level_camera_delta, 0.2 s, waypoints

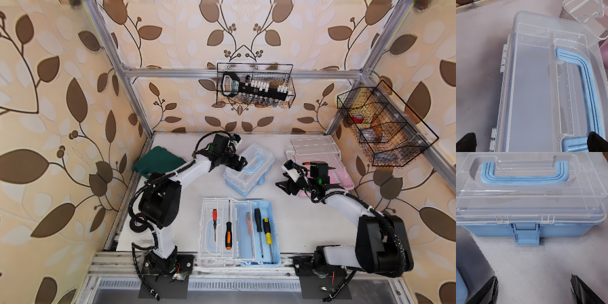R 250 764 462, -63 57 53, 65 2 76, 62. L 44 730 554, 57 68 46, 75 -22 -62, 92. Camera 882, 0 77 64, 100 0 0

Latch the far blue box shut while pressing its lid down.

R500500500500501500501 L521525511501500500501
